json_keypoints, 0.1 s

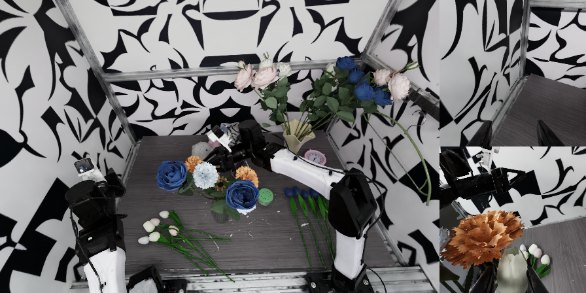R 309 121 307, -27 95 -14, 89 19 -42, 27. L 278 437 326, 88 41 -23, 43 -90 0, 41. Camera -75 68 824, 67 0 -74, -4 -100 -3
{"right": {"points": [340.9, 6.2, 323.6, 287.5, 116.1, 317.1, 329.7, 125.2, 297.4]}, "left": {"points": [172.5, 386.8, 352.6, 291.3, 409.1, 325.7, 265.4, 463.9, 325.4]}}

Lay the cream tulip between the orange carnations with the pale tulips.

{"right": {"points": [343.8, 11.0, 321.4, 294.8, 122.3, 313.8, 332.4, 129.7, 296.2]}, "left": {"points": [172.5, 387.0, 352.9, 291.2, 409.3, 325.7, 265.6, 463.8, 325.5]}}
